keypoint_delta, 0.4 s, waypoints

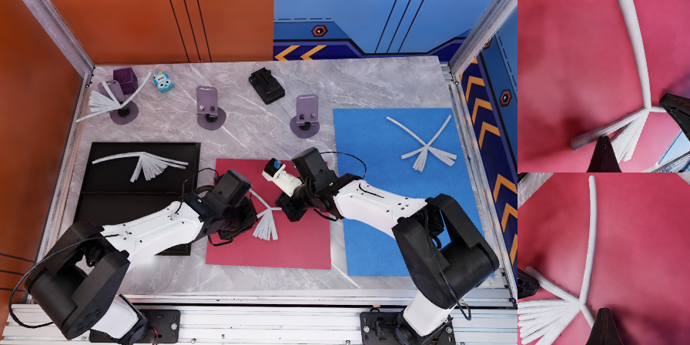R 35 844 277, -54 83 13, 58 26 77, 0. L -40 841 227, 42 90 14, 83 -44 34, 0. Camera 863, -2 92 40, 100 2 0

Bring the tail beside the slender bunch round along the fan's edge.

R519497476503503503504503502 L500501499496502499496502499
